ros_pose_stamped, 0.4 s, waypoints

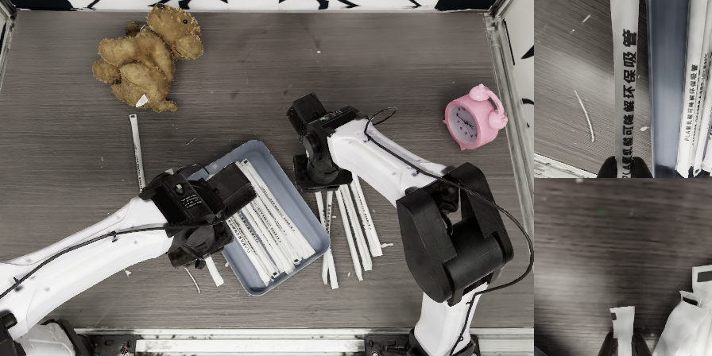R 318 -132 13, -3 0 -100, 10 -100 0, 8. L 180 83 86, -2 3 -100, 45 -89 -4, 8. Camera 52 -29 843, 32 0 -95, 0 -100 0
right_pose: {position: {x: 0.3183, y: -0.1323, z: 0.0131}, orientation: {x: 0.999, y: 0.049, z: -0.013, w: 0.001}}
right_gripper: {position: 0.0078}
left_pose: {position: {x: 0.1803, y: 0.0828, z: 0.0856}, orientation: {x: -0.973, y: -0.230, z: 0.009, w: 0.016}}
left_gripper: {position: 0.0076}

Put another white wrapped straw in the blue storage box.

right_pose: {position: {x: 0.3183, y: -0.1324, z: 0.0131}, orientation: {x: 0.999, y: 0.049, z: -0.013, w: 0.001}}
right_gripper: {position: 0.0057}
left_pose: {position: {x: 0.1795, y: 0.0263, z: 0.0687}, orientation: {x: -0.960, y: -0.281, z: 0.003, w: 0.007}}
left_gripper: {position: 0.0064}
